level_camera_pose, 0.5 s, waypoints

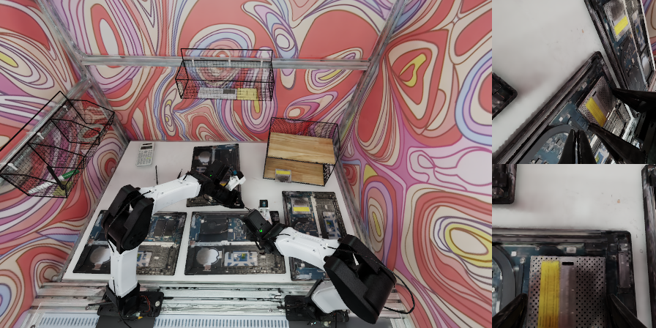R 68 811 345, -2 82 57, 100 1 1, 78. L -14 767 417, 69 72 -6, 61 -62 -49, 0. Camera 846, 0 77 64, 100 -1 0
R517703336498582557600501501078 L496692354569572494561438451000

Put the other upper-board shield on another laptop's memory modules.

R517704336499583556600500501068 L497692354
